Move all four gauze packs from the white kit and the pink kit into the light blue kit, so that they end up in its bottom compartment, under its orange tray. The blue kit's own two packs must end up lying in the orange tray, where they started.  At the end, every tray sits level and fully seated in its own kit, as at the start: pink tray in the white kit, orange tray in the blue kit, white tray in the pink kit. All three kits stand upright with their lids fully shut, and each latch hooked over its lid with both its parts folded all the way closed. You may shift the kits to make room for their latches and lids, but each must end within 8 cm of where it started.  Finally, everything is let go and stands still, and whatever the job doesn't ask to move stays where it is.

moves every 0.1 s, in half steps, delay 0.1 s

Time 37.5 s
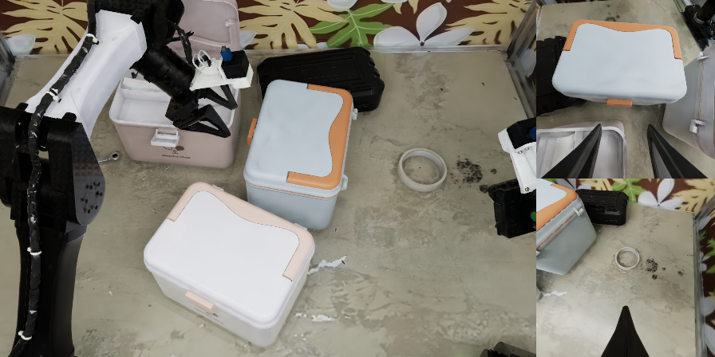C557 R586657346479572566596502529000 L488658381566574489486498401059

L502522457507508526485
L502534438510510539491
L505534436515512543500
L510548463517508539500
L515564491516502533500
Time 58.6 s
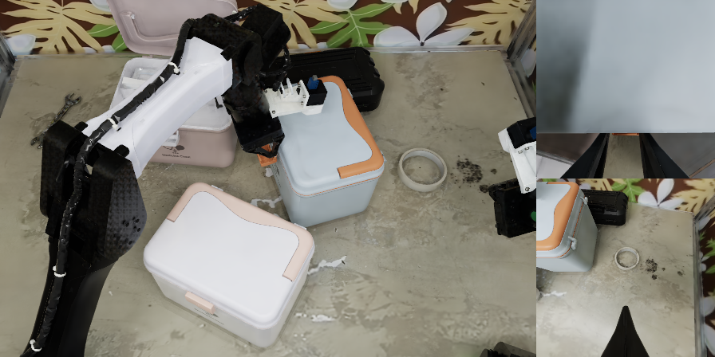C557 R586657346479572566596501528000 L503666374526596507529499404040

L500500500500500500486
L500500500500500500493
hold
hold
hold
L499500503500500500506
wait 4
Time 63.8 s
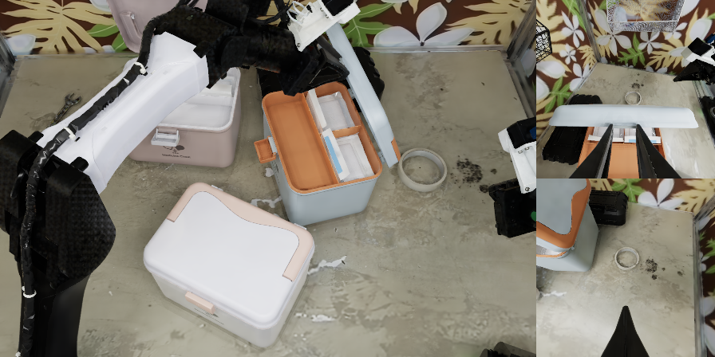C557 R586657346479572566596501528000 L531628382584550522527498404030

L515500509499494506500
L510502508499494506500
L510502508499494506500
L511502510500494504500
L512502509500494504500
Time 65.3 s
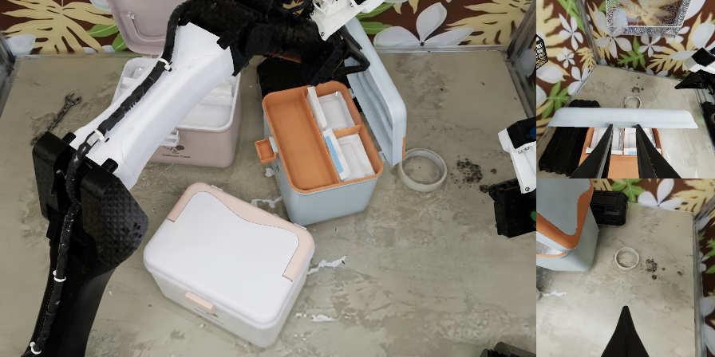C557 R586657346479572566596501528000 L537626384583551522527498404030

L496506505
L496506505
L495506503
L495506503
L495506503
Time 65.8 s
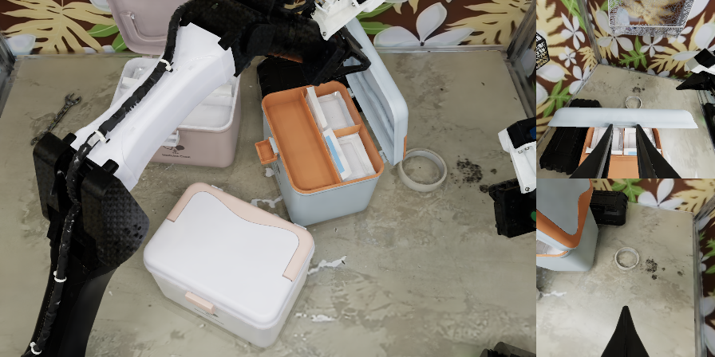C557 R586657346479572566596501528000 L537626384582551524529498404030

L496506500
L497506499
L497504499
L497504499
L497504499
L497504499
L497504499
L497504499
L497504499
L497504499
L494504499500502500508
L492502498
L490504495
L483506492
L484506493
L489504493
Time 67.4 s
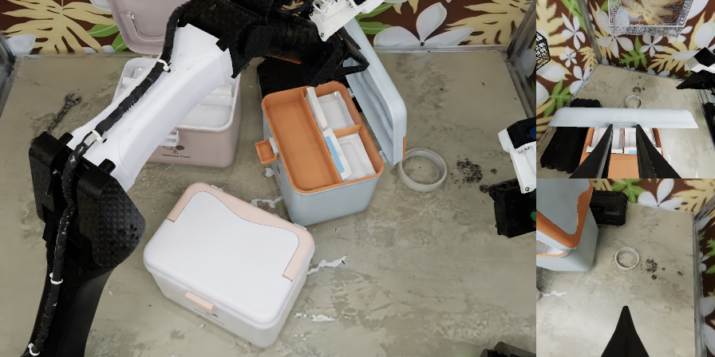C557 R586657346479572566596501528000 L536626384582551524529499404031

L494502494
L495504496
L495502496
L494502494
L495502496
L496502498
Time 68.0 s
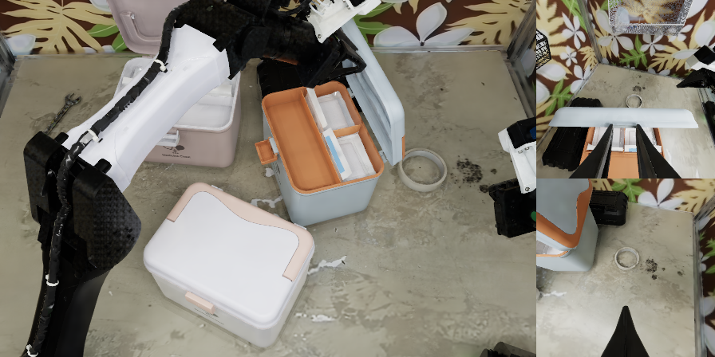C557 R586657346479572566596501528000 L535626383582552524529499404031

hold
hold
R500500500500500500540 L499502498498502501514
R500500500500500500540 L499502498498502501512
R500500500500500500528 L502498499499502498507
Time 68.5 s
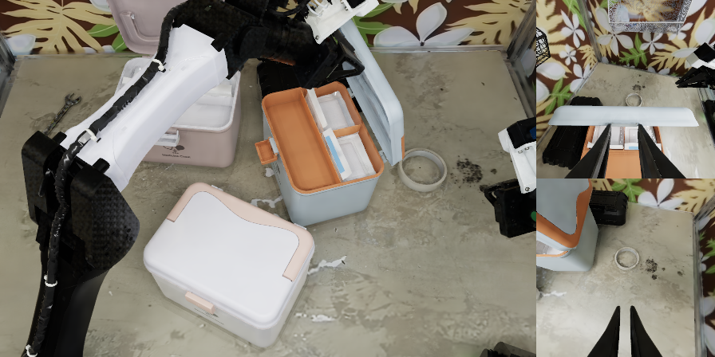C557 R586657346479572566596501528038 L534628383581553523529498404042

R500500500500500500505 L507492500
L510490501
L508490502
L508490502
L508490502
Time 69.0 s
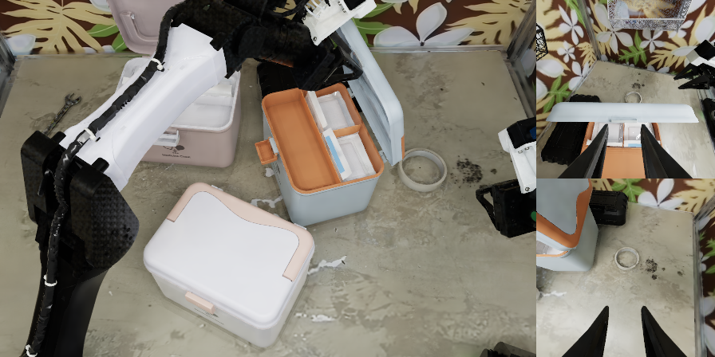C557 R586657346479572566596501528043 L534627383582553523528498404042

L507492503
L506496501
L504502502
L503506501
L489488497
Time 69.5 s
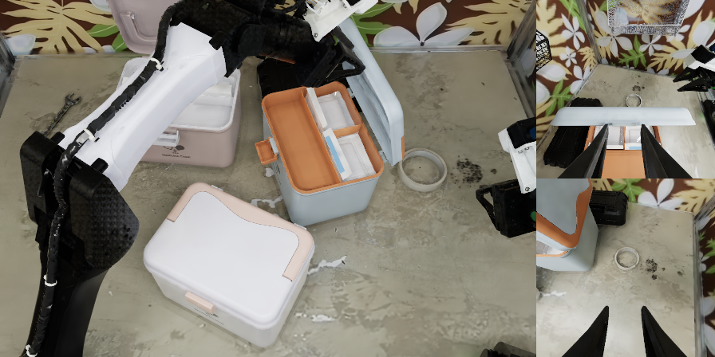C557 R586657346479572566596501528043 L534626383583551523528499404042

L474470492
L469470496488486500500
L465482500478472502500
L462492503469462500500
L460486504468454498500
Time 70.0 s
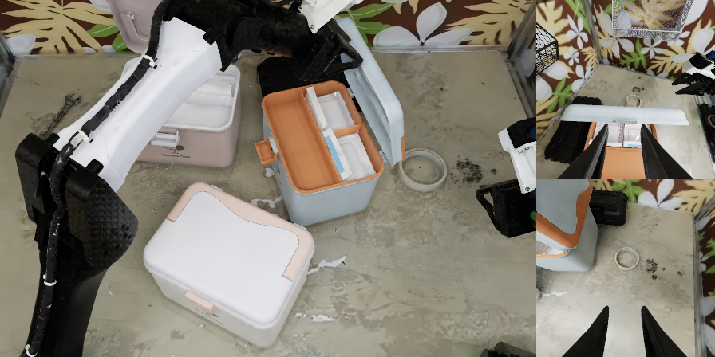C557 R586657346479572566596501528043 L532623384581552526535492407042

L454482505470450497500
L452476506470448497500
L448476507471446495500
L446482508471446495500
L440486506471446495500
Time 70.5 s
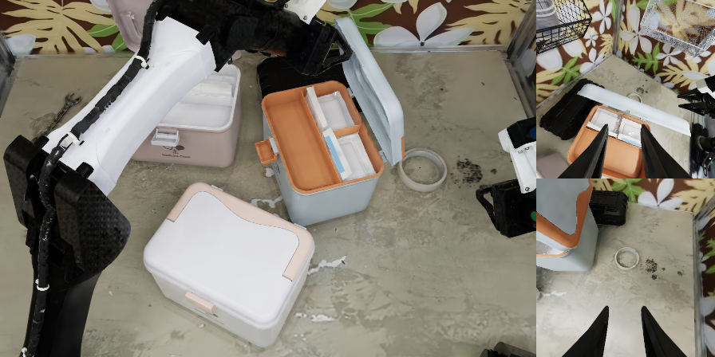C557 R586657346479572566596501528043 L527623386574556537558474423042

L438488510472444493500
L433492509470444493500
L427496512470444493500
R476484499496498500500 L425496511471444492500
R451468497491494501500 L423500508472444493500
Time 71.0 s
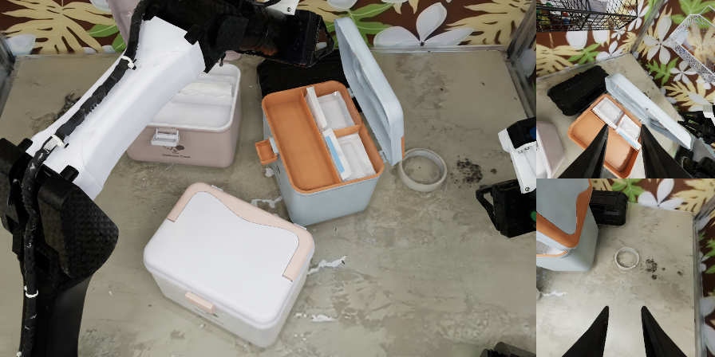C557 R586657346479572566596501529043 L520624389565560547575459449042

R456468497493496500500 L439498500479458496500
R454464491490498499500 L442494498482462497500
R452470483483500499500 L444496497485464498500
R436460481480496498500 L440498497483462496500
R456472485485500498500 L446494496487470498500
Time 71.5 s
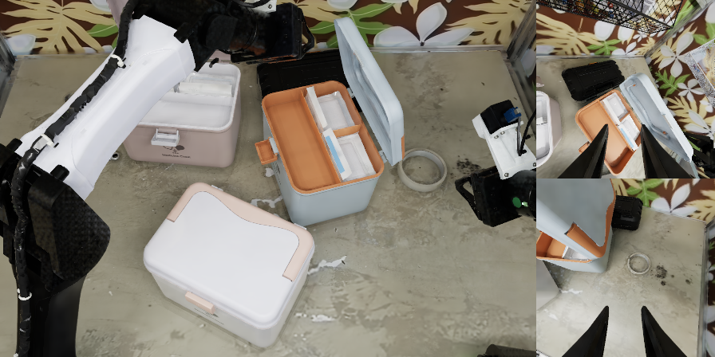C557 R573647346474575561592501539043 L513626391556565551582451471042

R460480480481504495500 L446492496487470498500
R455482476478502495500 L443494495487468498500
R439468477477498493500 L439496496485466498500
R461474482482502494500 L444494492488472500500
R461482479480506491500 L444496492488470500500
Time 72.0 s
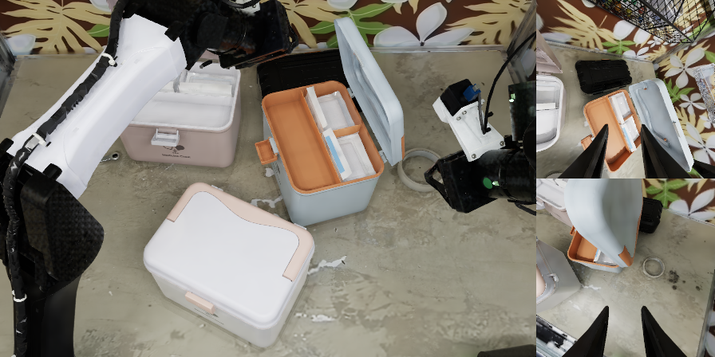C557 R559640344471580553589502546043 L507628393550568554584446489042

R455488476478506488500 L441500492486468499500
R437482478477504486500 L435502491485464498500
R459486483482508490500 L443500491488470500500
R462494488483514487500 L440502490488470500500
R456500490482518485500 L440500490487468501500
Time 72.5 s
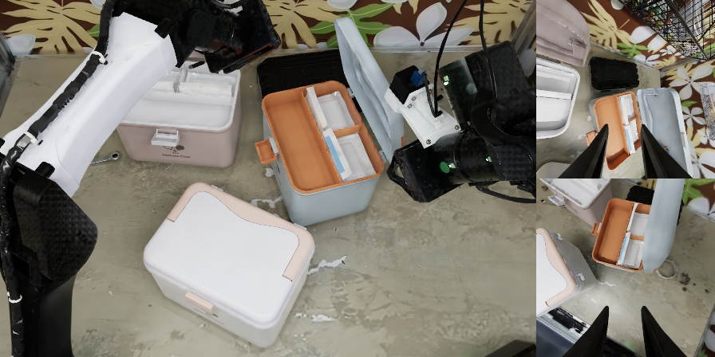C557 R548636342474586544588502548043 L501630394544571555583444505042

R435498493482516483500 L434504489484466501500
R457500496487516487500 L442500489488470500500
R463508504490522487500 L442502489488470500500
R460514511490526487500 L439504488486468499500
R439516519490526487500 L433506490484464501500
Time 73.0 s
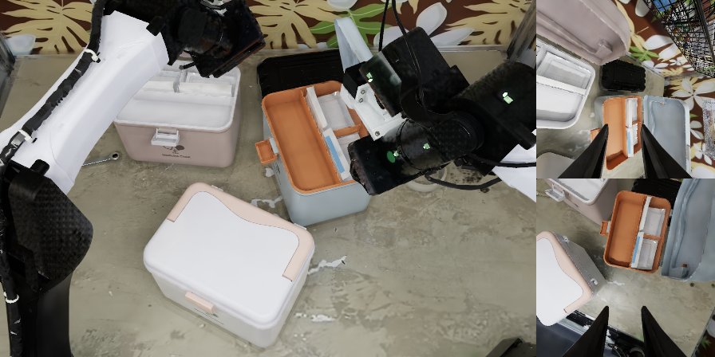C557 R534635342482591537590500544043 L495632394538574555579443523042

R456516513493520488500 L440502487487470501500
R467524523494522490500 L440504487487470501500
R471526532495522491500 L440506487487470501500
R456530546495522491500 L433510487484466501500
R467528534496518493500 L440508487488470503500
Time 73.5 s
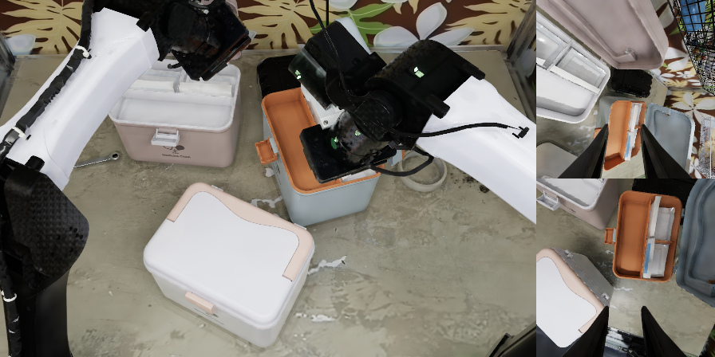C557 R521640348489593534594499535043 L488635395532577555572443539042

R476534541496514493500 L439512486486470504500
R484532550497512495500 L439516486485468502500
R477536569498512497500 L432520485482466502500
R484532554498510497500 L439518486485470502500
R492536559496508498500 L439522486483470503500
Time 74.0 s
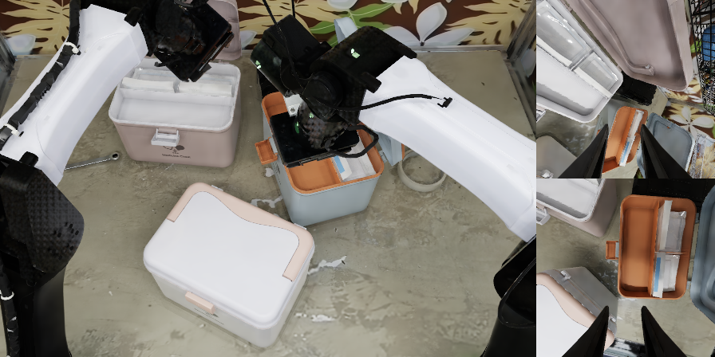C557 R515648358493595530595497530043 L481636396526580554562443554042

R497534563 L439526486482468504500
R496536580497502502500 L435532486479466504500
R499534559 L443528488482472504500
R500534554496496500500 L435536493479466504500
R503534555496494500500 L425546497476458503500
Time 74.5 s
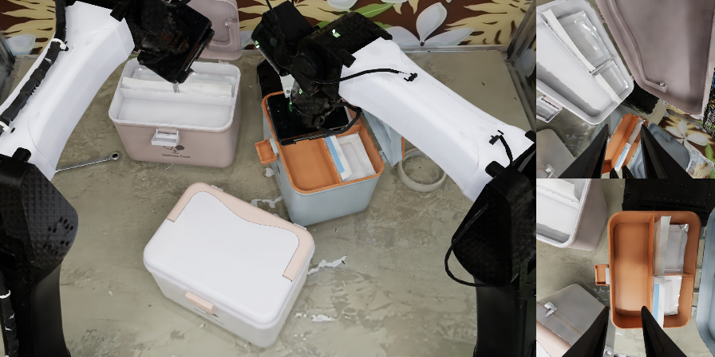C557 R516654370494596528597499526043 L474638396521583551552446566042

R500522545498494501500 L413558504472450501500
R501518528499494498500 L405566507469446500500
R503512508498494497500 L412566510471450499500
R499506503 L423560508474456500500
R498506501 L436552502478462502500
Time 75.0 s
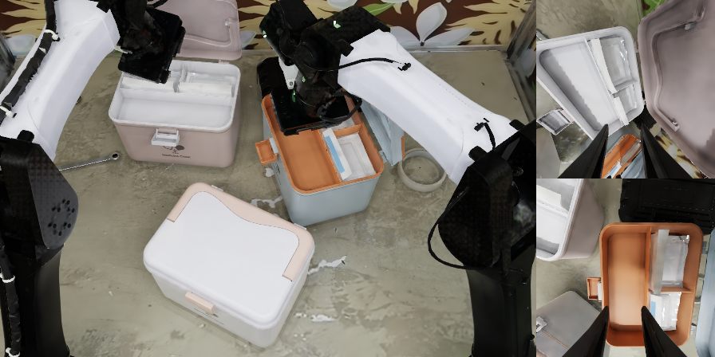C557 R516656375492596528596500527043 L461647401512589545528454584042

R498508501 L449540497480470503500
R498508501 L456534494482476504500
R500508500 L461532494484480505500
R502504499 L463534493485484507500
L462534488485486507500
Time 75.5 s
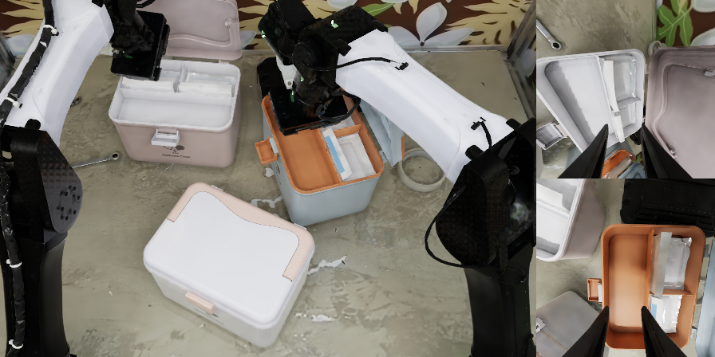C557 R516657376492596527596500529043 L456651405509590542516457589042

L465532489485486507500
L466530490485486507500
L467530492485486507500
L468530489485488507500
L472526485486490508500
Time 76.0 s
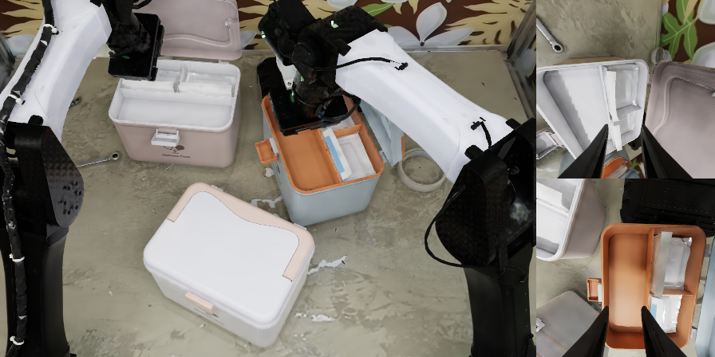C557 R516657375492596527596499529043 L453654407508591541511459590042

L474522481486492508500
L477518481488494507500
L477518481488494507500
L478520480488494507500
L478520480488496507500
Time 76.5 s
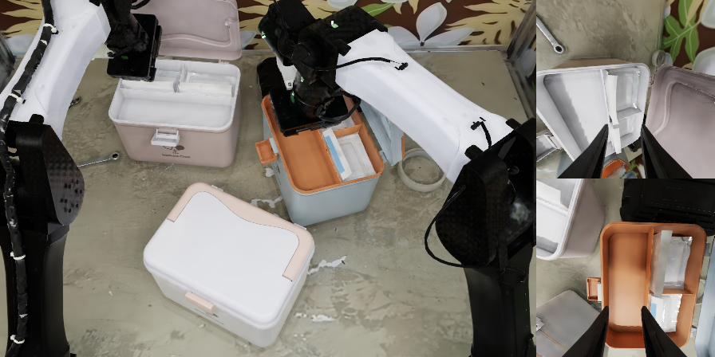C557 R516657375493596527596499529043 L452654406508591540509460591042

L481518484489496509500
L485516488493498507500
L492512491494498506500
L497506495
L499504498
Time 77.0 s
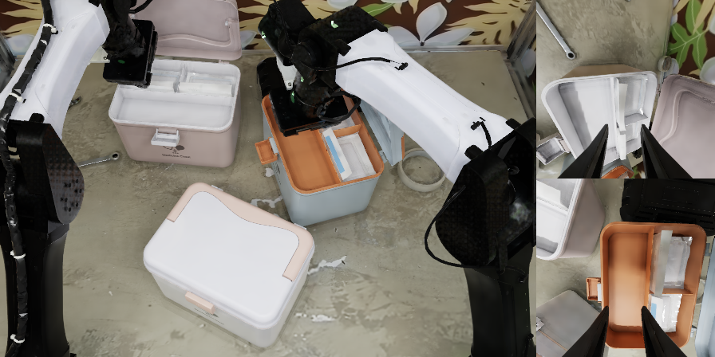C557 R516657375493596527596499529043 L450656404504593536509464593042

hold
hold
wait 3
R500512500501502502500
R502522499
R504532500501504502500
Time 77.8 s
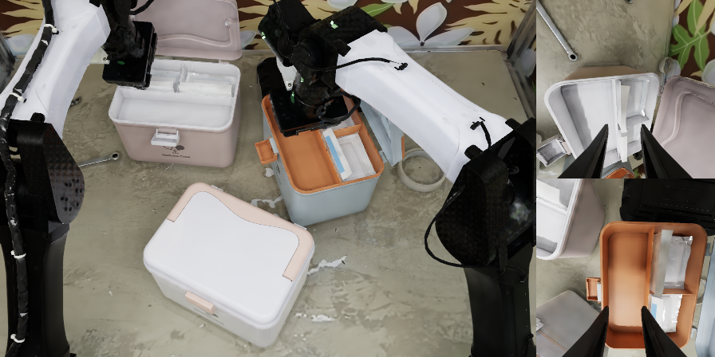C557 R517659375494597525596499529043 L450657404503593535509465593042

R502526503504504502500
R498514508508504505500
R495504510509504506500
R497500511510504508500
R497492511510504508500
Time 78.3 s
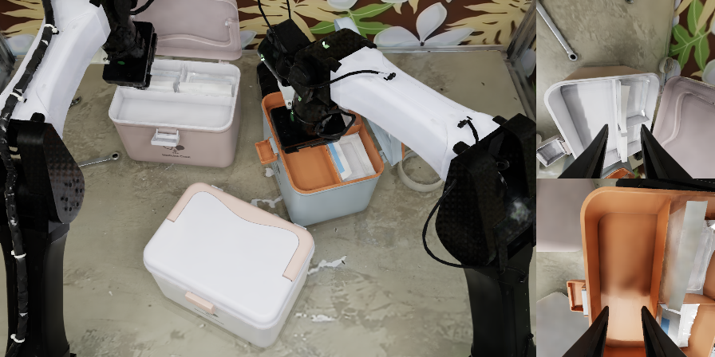C557 R517667374495597523596498529043 L450657404503593535509465593042

R498492508509504506500
R496488509509504506500
R497492507509504506500
R499494506509504506500
R499490506509504506500
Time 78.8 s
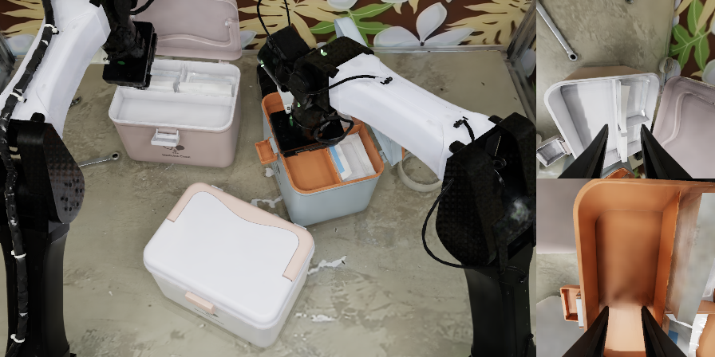C557 R517670374495597523596498529043 L450657404503593535509465593042

R500484507509504506500
R500484507508504505500
R501484506508504505500
R500484504505504504500
R500484504505504504500
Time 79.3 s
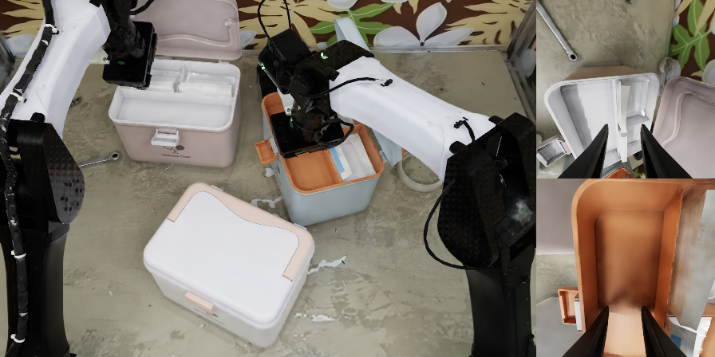C557 R517670374494597525596499528043 L450657404503593535509465593042

R500484504505502504500
R500484504505502504500
R499488503
R498494501
hold
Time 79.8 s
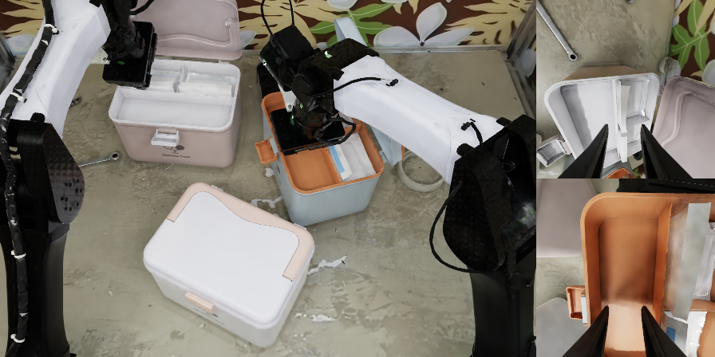C557 R516668375492596527596500527043 L450657404503593535509464593042

R502504499
R502504499
R502504499
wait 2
R500502500499500498540
R500502500499500498540
R500504500499500498537
